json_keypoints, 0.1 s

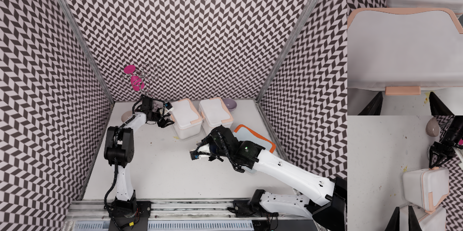R 234 -41 217, 49 55 -68, 72 20 67, 9. L 467 106 130, 29 -77 -57, -93 -35 1, 64. Camera -109 62 878, 63 2 -78, 0 -100 -3
{"right": {"points": [175.9, -106.3, 298.6, 223.5, -43.8, 206.8, 244.7, -37.9, 226.4]}, "left": {"points": [432.6, 198.0, 198.5, 427.9, 90.9, 130.3, 506.4, 120.6, 129.7]}}

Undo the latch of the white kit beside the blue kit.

{"right": {"points": [175.9, -106.3, 298.6, 223.3, -43.9, 206.5, 244.9, -37.9, 226.6]}, "left": {"points": [438.2, 195.6, 187.3, 433.7, 88.7, 118.9, 511.6, 118.9, 117.5]}}
